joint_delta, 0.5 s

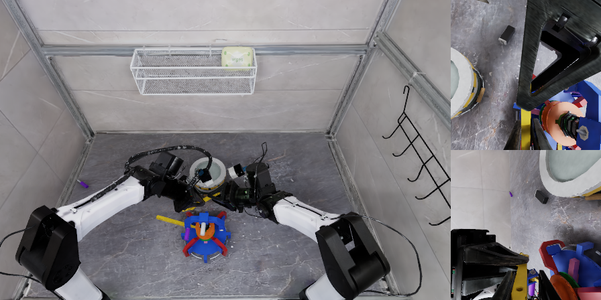R joints 28 89 47 8 -42 58, 306 -23 151, 24 87 -42, 1 -44 -90, 26. L joints -32 96 71 -36 30 33, 299 22 141, 9 -65 -75, -96 -26 10, 9. Camera -120 -51 885, 65 -1 -76, -2 -100 0

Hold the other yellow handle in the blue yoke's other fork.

R501499507492502496496 L500500500500501500491
